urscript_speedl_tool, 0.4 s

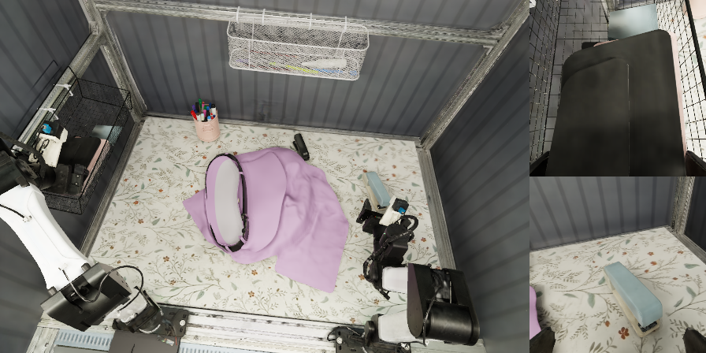R 383 852 431, 22 23 95, 96 13 -26, 94. L -468 639 415, -7 74 67, 97 20 -12, 91. Camera 971, 2 85 53, 100 -3 0

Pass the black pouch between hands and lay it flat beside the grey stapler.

speedl(in_tool([0.000, 0.000, 0.000, 0.00, 0.00, 0.00]), a=5) # right
rq_move(0) # right
speedl(in_tool([0.003, 0.001, -0.005, 0.01, 0.02, 0.01]), a=5) # left
rq_move(55) # left
